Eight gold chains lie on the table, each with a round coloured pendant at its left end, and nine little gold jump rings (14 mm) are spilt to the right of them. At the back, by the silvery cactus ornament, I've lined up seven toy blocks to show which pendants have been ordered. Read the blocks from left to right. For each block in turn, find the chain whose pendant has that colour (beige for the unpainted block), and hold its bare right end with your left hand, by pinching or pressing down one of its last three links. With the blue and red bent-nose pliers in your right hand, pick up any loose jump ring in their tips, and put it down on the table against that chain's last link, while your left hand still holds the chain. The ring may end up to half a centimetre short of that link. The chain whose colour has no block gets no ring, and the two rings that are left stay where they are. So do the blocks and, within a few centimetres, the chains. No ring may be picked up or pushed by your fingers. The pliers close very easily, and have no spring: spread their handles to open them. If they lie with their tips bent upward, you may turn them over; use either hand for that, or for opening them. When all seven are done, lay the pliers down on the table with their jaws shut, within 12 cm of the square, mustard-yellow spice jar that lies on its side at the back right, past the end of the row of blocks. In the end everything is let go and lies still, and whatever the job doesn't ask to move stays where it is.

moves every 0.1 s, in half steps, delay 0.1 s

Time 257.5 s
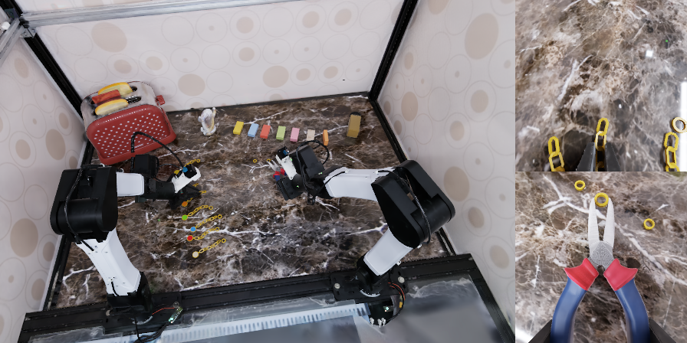C556 R519707380467579551583500555065 L447714376571564530539500408008

R410486479500466500490
R415502472497466496490
R420520460493466493490
R421528456491466491490
R423528454491466491490
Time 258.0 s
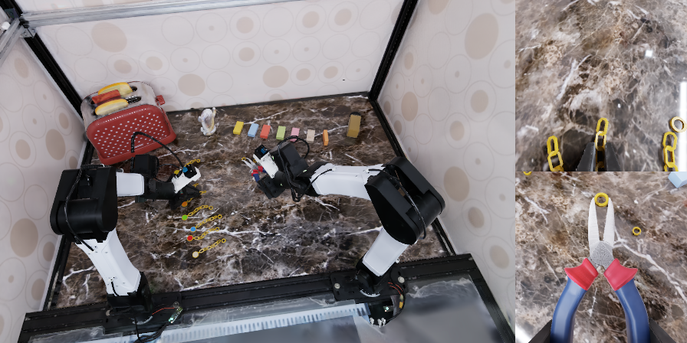C556 R501701378455576547571498571065 L447714375571564530539500408008

R423532452489468489490
R426536449489468489490
R432542449489468489490
R457542459489476489490
R468540462489480489490
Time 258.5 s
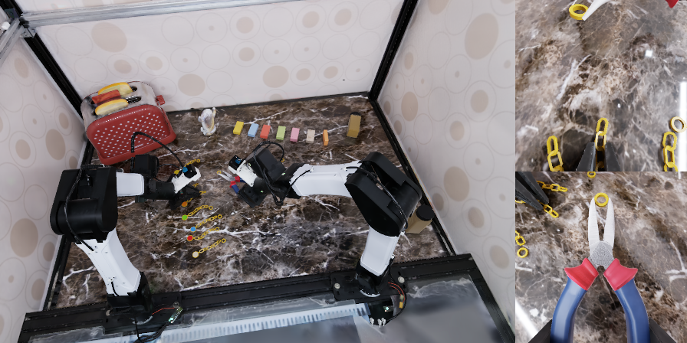C556 R485703371448578536555498583065 L447714375571564530539500408008

R474538465491484489490
R470536464491484489490
R474536465491484491490
R485540474491488489490
R496542483489492489490
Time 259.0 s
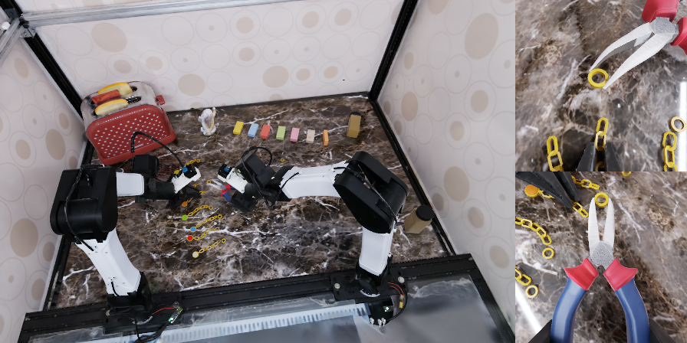C556 R479705366447579531548498588065 L447714375571564530539500408008

R500544486489494489490
R500544486489496489490
R502544486489496489490
R502544486489496489490
R502538486491496491490
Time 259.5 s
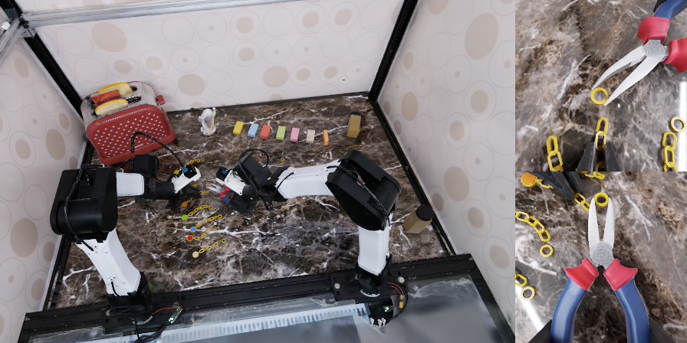C556 R478709366449581529547498588065 L447714375570564530539500408008

R502532484491496491490
R504528484491496491490
R502526484491496493490
R504528484493496493490
R504528484491496491490
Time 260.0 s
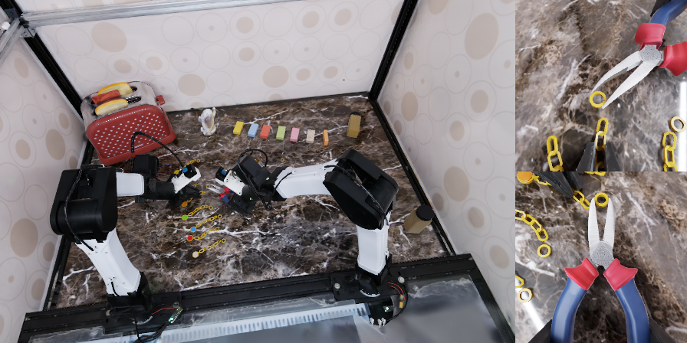C556 R478710366450582528547498588065 L447714375570564530539500408008

R504526484493496493490
R503516488495498495490
R503506494
hold
hold
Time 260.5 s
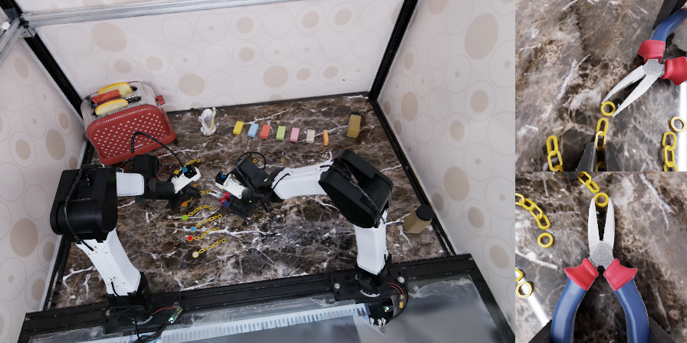C556 R478713364452584525545500589065 L447714375570564530539500408008

hold
R502502500500500500514
R502502500500500500513
R502502500500500500512
hold
R504502498
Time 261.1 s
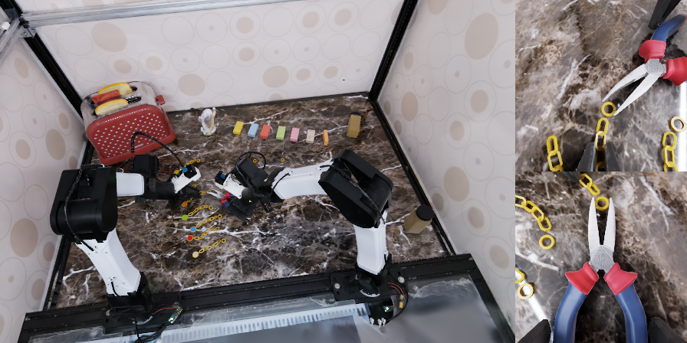C556 R478713364451584525545500589077 L447714375570564530539500408008

R504504498
R498460504505500507500
R491418507512500516500
R489414509514500516490
R489422509512500516490
R493456505507500509460
R498480504504500502460
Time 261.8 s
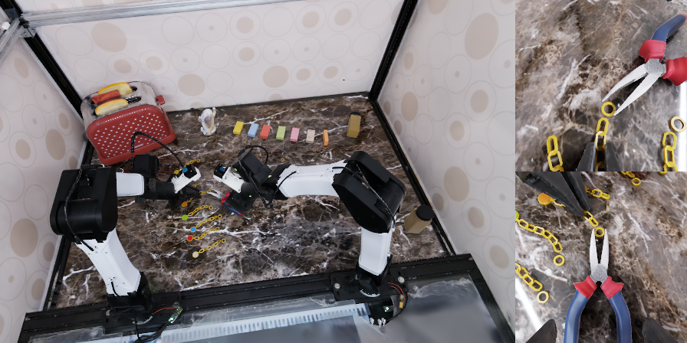C556 R476704366446579529545498589059 L447714375570564530539500408008

R500502502500500498460
R502524500497500494478
R504544497493502489489
R509564495490502487500
R509560495490502487500
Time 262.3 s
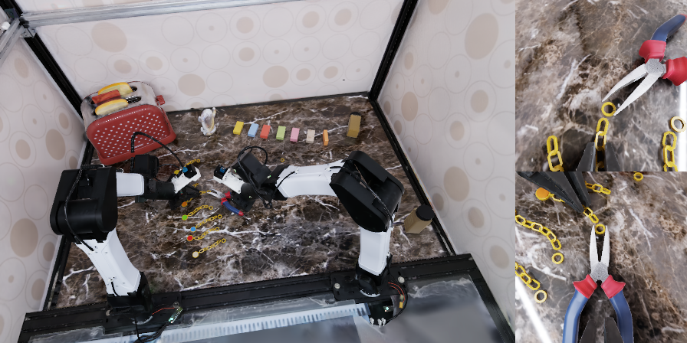C556 R477707365447580527545499589008 L447714375570564530539500408008

R507548495491502489500
R504530497495502493510
R502520498497502496510
R502510500498502496517
R500508500498502498512
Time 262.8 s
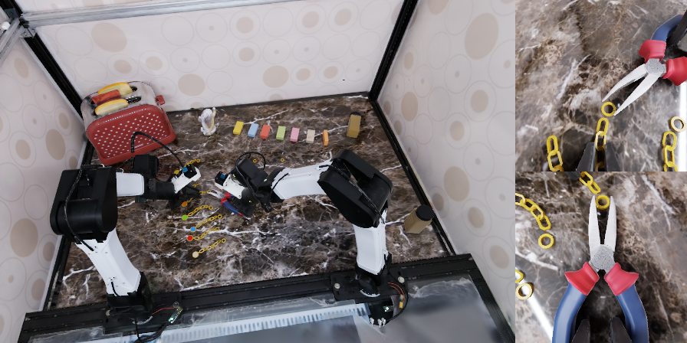C556 R478713364452584524545500589020 L447714375570564530539500408008

R500502502498502498515
R498498502500502500509
R498494502500502500505
R498490502
R495460507505500507493
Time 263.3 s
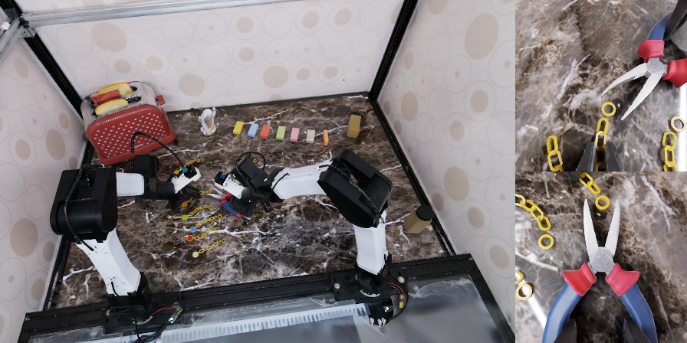C556 R478713364451584524545500589037 L447714375570564530539500408008

R491428511510500513493
R494418517512496514495
R497416524512492514500
R506442531509486507512
R518468536506484499512
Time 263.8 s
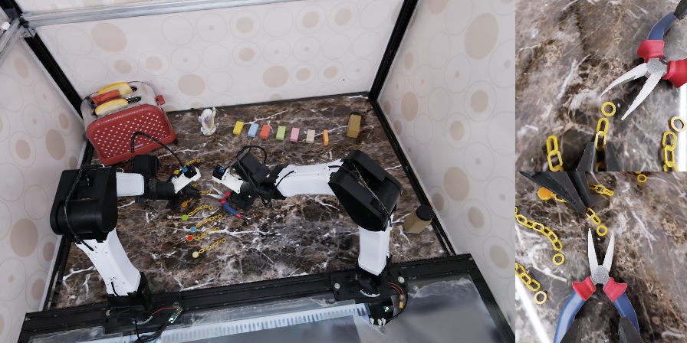C556 R476704366445579527542498591033 L447714375570564530539500408008

R524492533501482494506
R521506525497480490500
R517530510493484487500
R514550498490488485500
R516558488488492486500
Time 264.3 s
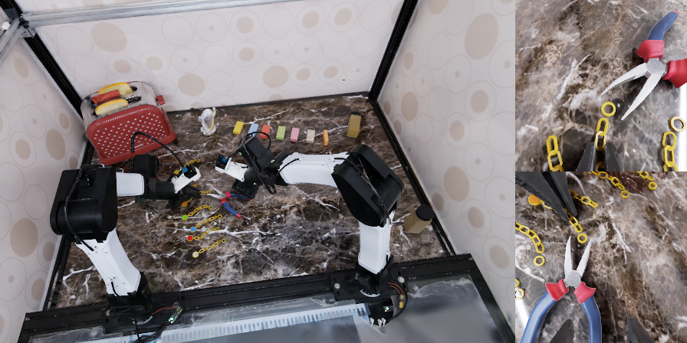C556 R478702373444580524534495594042 L447714375570564530539500408008

R515546490489496489500
R513534495491498491500
R514530498491500493500
R514534498491500491500
R514532498491500491500
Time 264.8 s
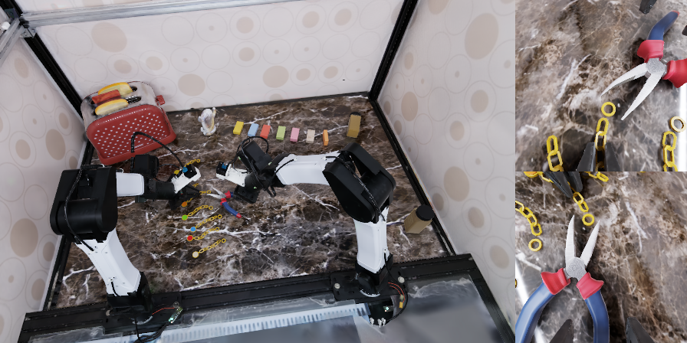C556 R479709372448583520530497595042 L447714375570564530539500408008

R512526497493500493500
R510522497493500493500
R510522499493502495500
R510520499493502495500
R510518499493502495500
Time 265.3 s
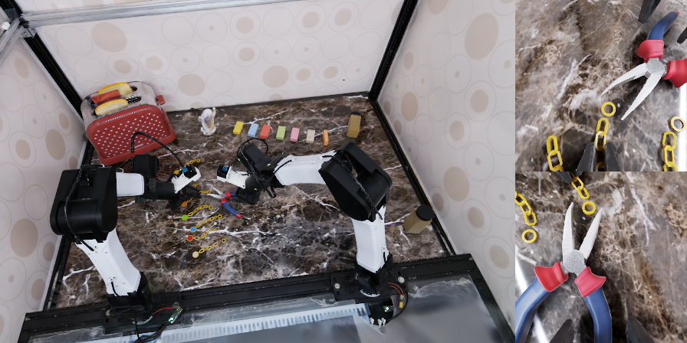C556 R480712371450584518530498595042 L447714375570564530539500408008

R508512499495502495500
R508512501495502495500
R508510501495502495500
R508512501495502495500
R508510499
R506508499
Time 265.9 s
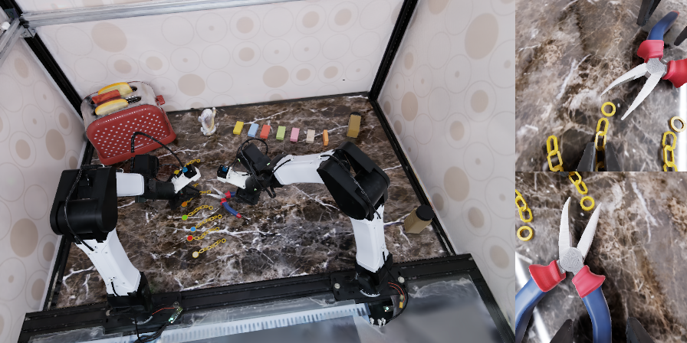C556 R481713372451585517530499595042 L447714375570564530539500408008

R504504498
hold
hold
hold
hold
R498498500500500502485
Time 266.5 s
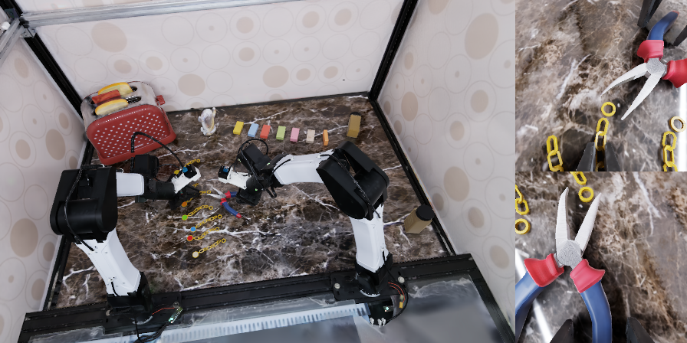C556 R481714371452586516530500595042 L447714375570564530539500408008

R500500500500500502485
R500498500500500502478
R500500500500500500485
R500500500502500500492
hold
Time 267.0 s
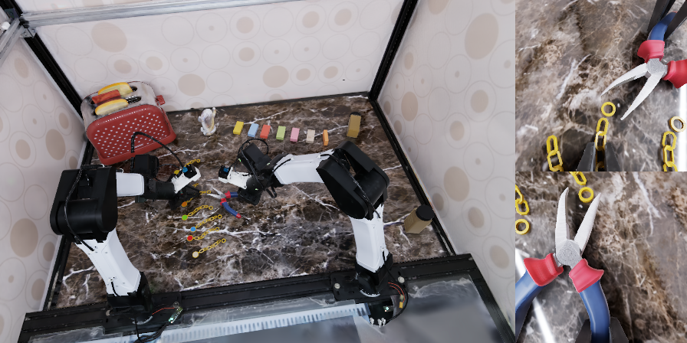C556 R481714371452586515530500595014 L447714375570564530539500408008

hold
hold
R498498500502500500487
R498498502502500500487
R498484504504500502488
R495472505505500505490
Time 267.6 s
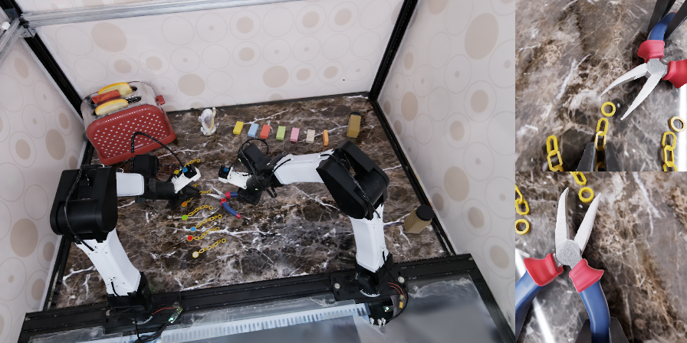C556 R481714371452586515530500595013 L447714375570564530539500408008

R493460507507500507490
R493448507511500509490
R493450509511500509490
R493450509509500509490
R493456507509500509490
R493462505507500507490
R493462505507500507490
R493462505507500507490
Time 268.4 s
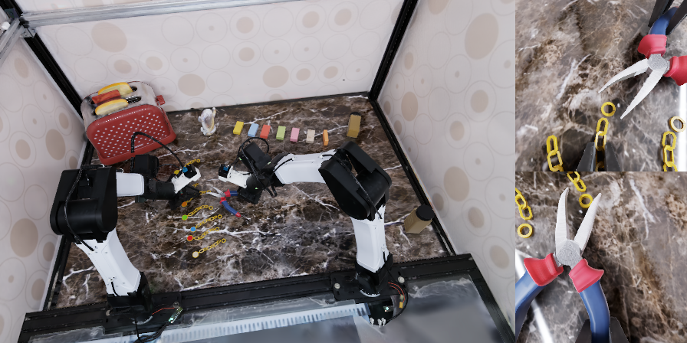C556 R481712372451585516531499595013 L447714375570564530539500408008

R495466505507500507490
R496478503505500505490
R500492502
hold
R500506502
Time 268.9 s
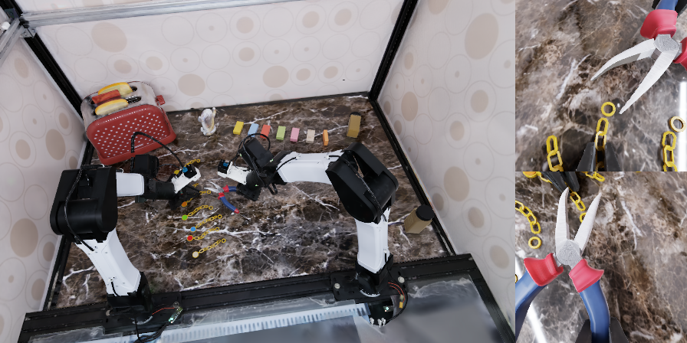C556 R481707372448583519531497595013 L447714375570564530539500408008

R500504500
hold
hold
hold
hold
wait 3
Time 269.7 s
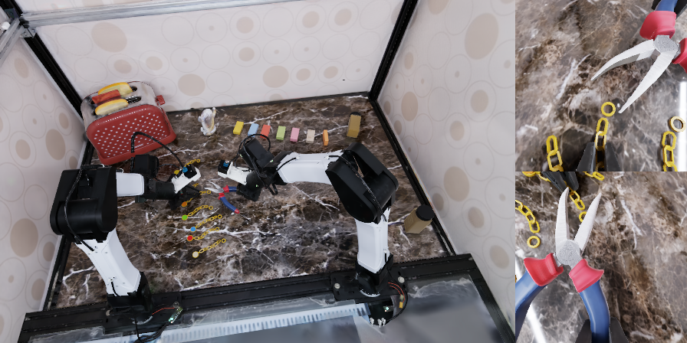C556 R481707372448583520531497595013 L447714375570564530539500408008

R516494516500506500490 L500500502502500500515
R534488532502510502490 L500498502502500500515
R555484547502516502490 L500488504506500501511
R570480557502520502490 L499476508510500501500
R566474552504518502490 L499468510512500501500
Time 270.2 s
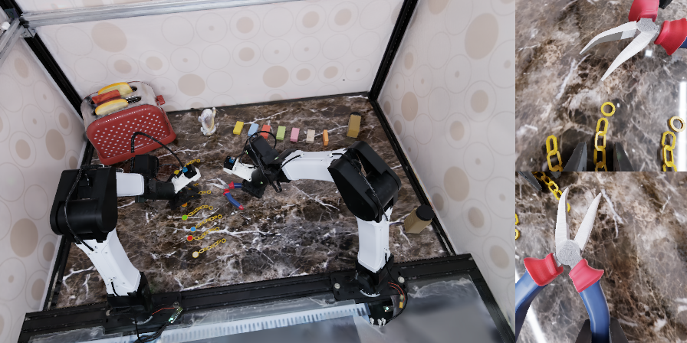C556 R486707377450583523537497593013 L447714375570565530539500408022

R567474546504518502490 L500452514518500500500
R570478541502516502490 L502440516522500499500
R570484539502516500490 L504436517522502499500
R572486539500518500490 L504438517522502499517
R572486535500518500490 L502442514522502499517
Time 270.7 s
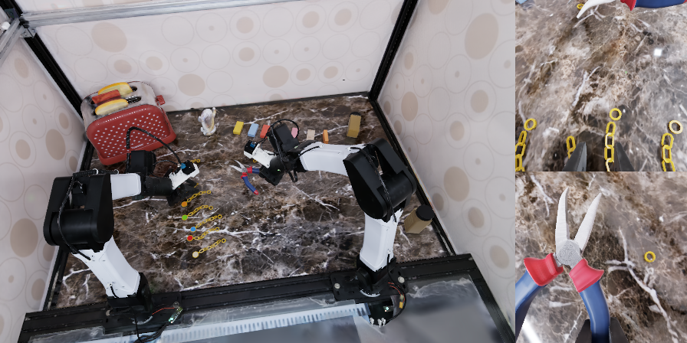C556 R501704388453582532550495586013 L446706377569563536540508409026

R571486531500516500490 L502446514520502498509
R577488527500516500490 L495454507514496498521
R579488526498518500490 L488464499506490497521
R578490521498516500490 L485472494502486498511
R578490520498518500490 L473472487498478498500
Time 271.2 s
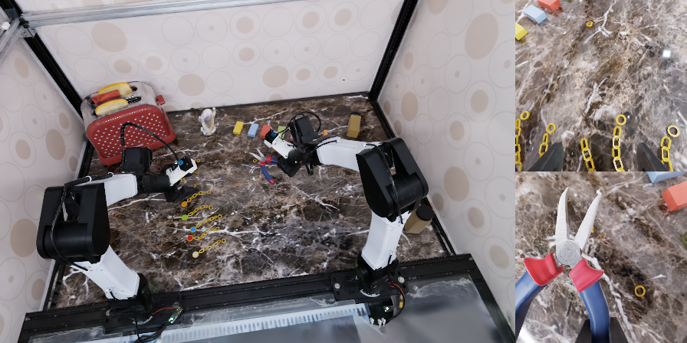C556 R517703396458582539563494578013 L446700377567562541541514410059

R579492516498518500490 L465472486496472498500
R575492513498516500490 L464472484494470497500
R579492514496518500490 L464472484494468497500
R581492512496518500490 L462476481494468497500
R577494509496518500490 L462480479494468497500
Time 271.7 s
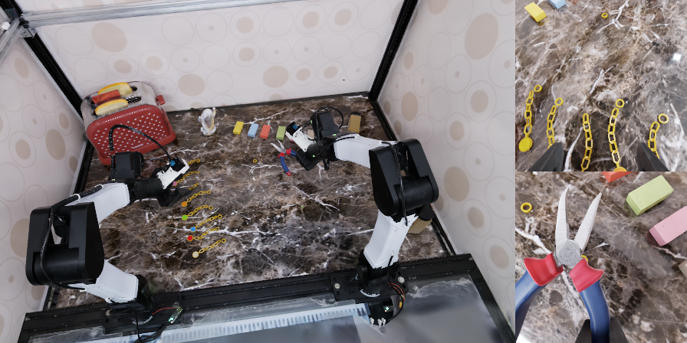C556 R533702402465582545573494568013 L440696373560564549556511418059

R580496506496518500490 L462482479495466495500
R580496504496518502490 L464484480495466495500
R578498501496518502490 L464484480495468495500
R581496500496518502490 L464486482497466496500
R579498499496518502490 L464488480497466496500
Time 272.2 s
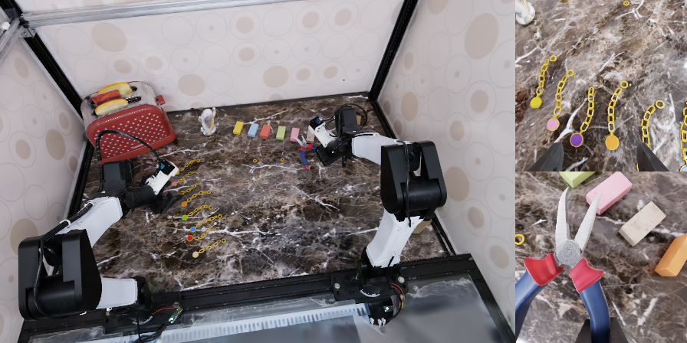C556 R551702405474583549583494555013 L433694367549567556571506430059

R575498499496518502490 L466490480497466496500
R577500499494518501490 L464490480497466494500
R579502499494520501490 L464492480499464494500
R576502501492520501490 L466494480499466494500
R575508511492520503490 L472494483499470494500
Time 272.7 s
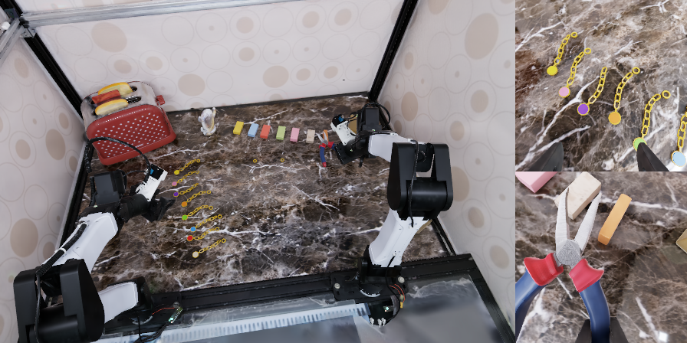C556 R568703406482584552591494541013 L427694361538569562584502446059

R574512521492520503490 L473492489501474494500
R569518528490518503490 L477494491502476496500
R546520518490512503490 L482494498502484496500
R524522521490508503490 L490492503504490497500
R509524525490506503490 L493490509506494499500
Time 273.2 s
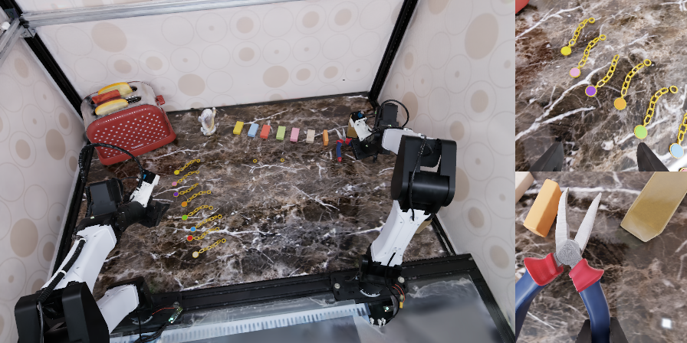C556 R582704410488585552595495530013 L424695357530570565591499458059

R508524533489506505490 L495488509506496499500
R505528525489506505490 L495488509506498499500
R500528514487504505490 L497488510508498499500
R497530506487502505490 L497488510508500499500
R497530506487502505490 L499488510508500499500
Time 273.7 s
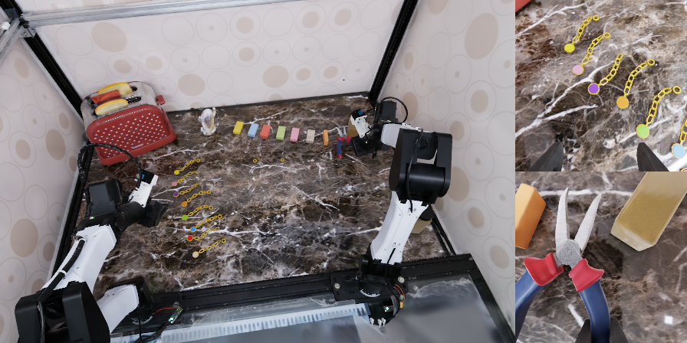C556 R584707415488586550596496528013 L423695357529570565592499460059

R497530506488502503490 L501490508506500499500
R495528505490502503490 L503492504
R495526505490502503490 L504496502
R494520503492502503490 L504498500
R494516503492502503490
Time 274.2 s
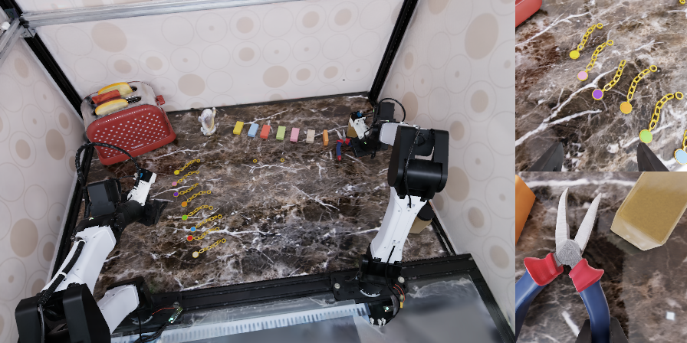C556 R584711416488587547596498528013 L422693358529568568592500461059

R494512503494502503490 L504502498
R494510503494502503490
R494512501494500503490
R492512501494500503490
R492512499494500503490
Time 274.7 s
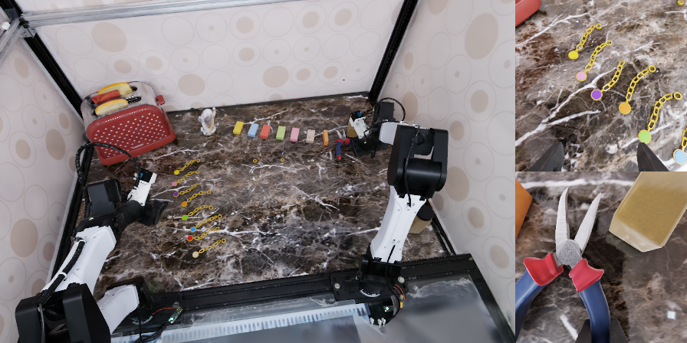C556 R584711417488588547596498527013 L423693358529568568592500461059

R492508497
R496504498
hold
hold
hold
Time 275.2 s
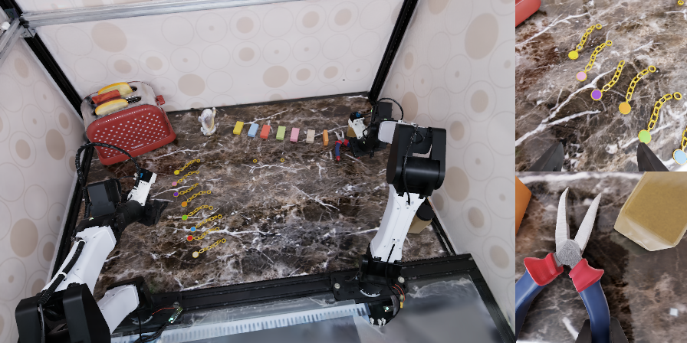C556 R583713416488589544596500527013 L423693358529568568592500461059

hold
R500498500500500500520
R500498502500500500520
R495470505510504499524
R489448505516506498508
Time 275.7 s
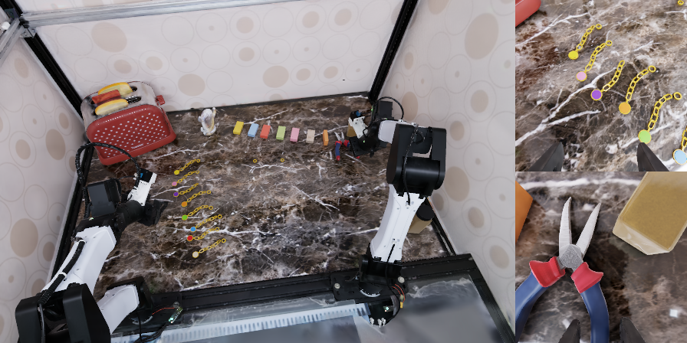C556 R583712417487588545596500527034 L423693358529568568592500461059

R475438503524514499519
R466430502530520500516
R466446500528524501540
R474466501524528503538
R490502497512524501523
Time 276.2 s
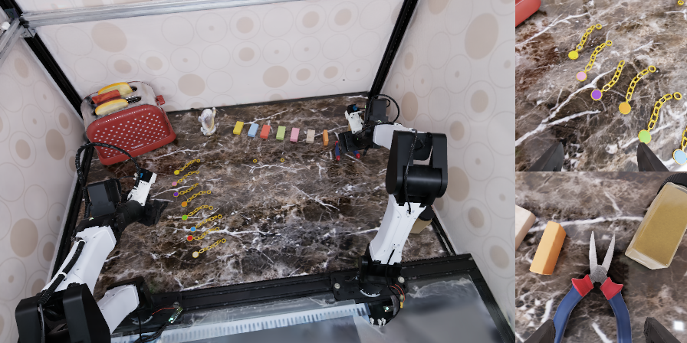C556 R576703418489581557598499521079 L423693358529568568592500461059

R503528492502518498500
R511546489494514497500
R512566485486510496500
R511574479484506496500
R509568477482504496500
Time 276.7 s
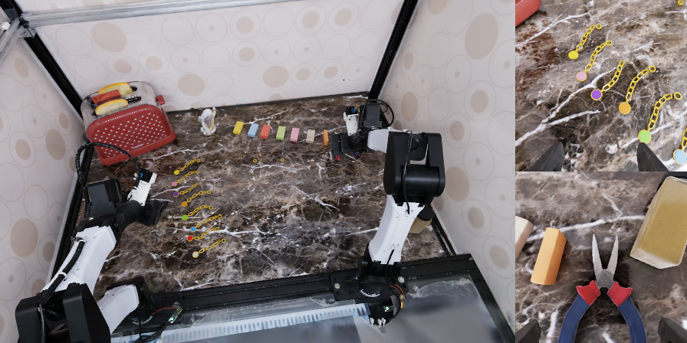C556 R574707419491581558599501513092 L423693358529568568592500461059

R508542481489504495485
R508528485493504495485
R508518487497504496475
R508514487497504496483
R508512487497502496475
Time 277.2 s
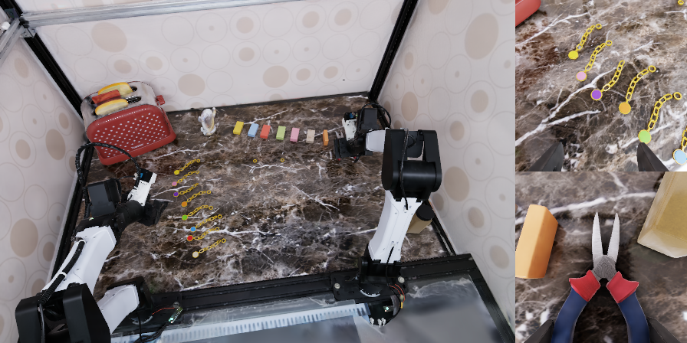C556 R575712418491583555599502513066 L423693358529568568592500461059

R508512487497502496484
R508510487499502494492
R508510487499502494493
R507504489499502494520
R507500489501502494520
